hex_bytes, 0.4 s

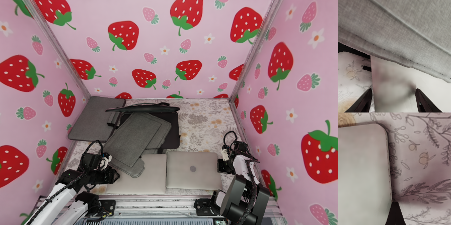R 279 858 276, -14 98 17, 98 16 -10, 0. L -316 815 225, 33 91 26, 94 -33 -4, 62. Camera 879, -2 78 63, 100 2 0

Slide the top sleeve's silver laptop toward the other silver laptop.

7EF8097F97E97EF801FFF80080080080080080054B
